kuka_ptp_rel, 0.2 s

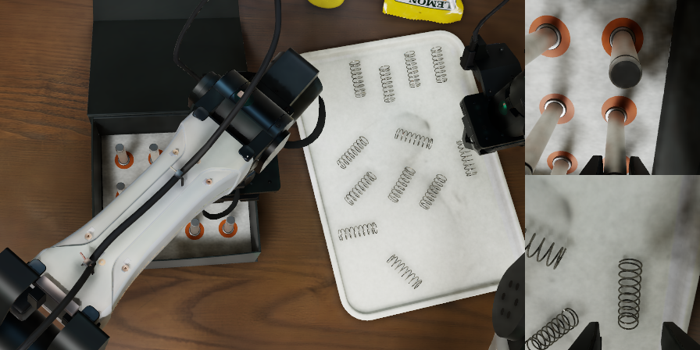R joints -15 129 108 -70 -1 -29, 416 -367 66, -2 0 -100, 23 -97 -1, 29. L joints -41 131 115 -73 0 -45, 346 -40 80, 2 0 -100, 9 -100 0, 12. Camera 158 1 872, 24 -10 -96, 0 -99 11

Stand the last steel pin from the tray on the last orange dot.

R: GRIP(29.5)
L: PTP_REL {A1 -0.07, A2 -0.57, A3 -0.63, A4 0.71, A5 -0.02, A6 -0.07}
L: GRIP(23.8)
